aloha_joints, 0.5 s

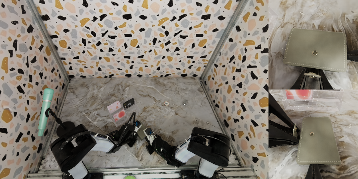R joints 61 101 16 50 20 13, 216 -39 21, 69 49 -53, 60 -80 3, 0. L joints -50 95 29 20 -3 -3, 239 32 26, 49 -50 -71, -72 -69 -1, 22. Camera -129 60 893, 65 -3 -76, -3 -100 2
[-0.865, 1.650, 0.501, 0.350, -0.056, -0.046, 0.23, 1.072, 1.756, 0.277, 0.867, 0.357, 0.223, 0.00]

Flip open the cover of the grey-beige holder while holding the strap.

[-0.860, 1.649, 0.503, 0.324, -0.060, -0.058, 0.19, 0.935, 1.546, 0.620, 0.015, 0.338, 0.396, 0.00]
